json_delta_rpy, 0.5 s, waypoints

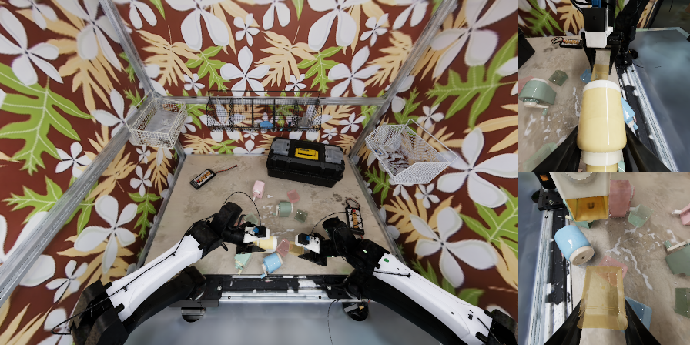R 119 -109 93, 11 69 -72, 98 -19 -3, 47. L 129 49 156, -7 -82 -56, -100 8 0, 46. Camera -44 63 795, 63 0 -78, 0 -100 0

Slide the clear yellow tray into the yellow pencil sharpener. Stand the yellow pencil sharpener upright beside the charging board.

{"right": {"position": {"x": 0.3, "y": 28.7, "z": 27.3}, "rotation": {"roll": 4.0, "pitch": -2.5, "yaw": 5.2}, "grip": 0.02}, "left": {"rotation": {"roll": 0.0, "pitch": -0.1, "yaw": 0.0}, "grip": 0.00}}
